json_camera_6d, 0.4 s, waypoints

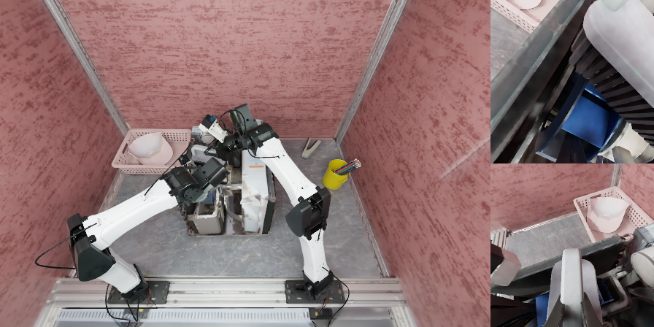R -129 -44 763, -83 21 52, 27 -65 71, 15. L -147 69 778, -10 -4 99, 84 -54 6, 0. Camera 885, 0 -62 -79
{"right": {"position": [-0.129, -0.044, 0.763], "rotation": [-0.490, -0.725, -0.484, 0.271, -0.654, 0.706], "gripper": 0.015}, "left": {"position": [-0.147, 0.069, 0.778], "rotation": [-0.533, -0.842, -0.087, 0.841, -0.539, 0.058], "gripper": 0.000}}

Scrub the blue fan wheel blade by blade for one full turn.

{"right": {"position": [-0.116, -0.036, 0.766], "rotation": [-0.490, -0.747, -0.449, 0.304, -0.630, 0.715], "gripper": 0.000}, "left": {"position": [-0.147, 0.073, 0.784], "rotation": [-0.533, -0.842, -0.083, 0.841, -0.538, 0.055], "gripper": 0.000}}
